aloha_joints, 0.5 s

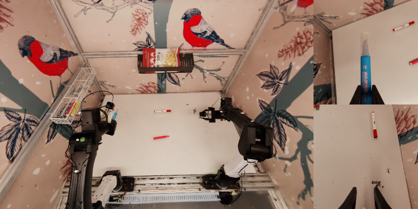R joints -10 98 66 -30 -43 -99, 398 -255 124, 43 62 -66, 85 -3 53, 28. L joints 4 53 72 -62 6 20, 248 303 307, 72 -5 -69, -25 -95 -19, 14. Camera -116 63 881, 64 0 -77, -2 -100 -1
[0.066, 0.916, 1.257, -1.086, 0.111, 0.353, 0.15, -0.169, 1.712, 1.144, -0.529, -0.756, -1.724, 0.30]

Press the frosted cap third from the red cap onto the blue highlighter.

[0.656, 1.250, 1.738, -1.289, 0.452, 0.735, 0.00, -0.324, 2.016, 1.557, -0.832, -0.593, -1.415, 0.30]
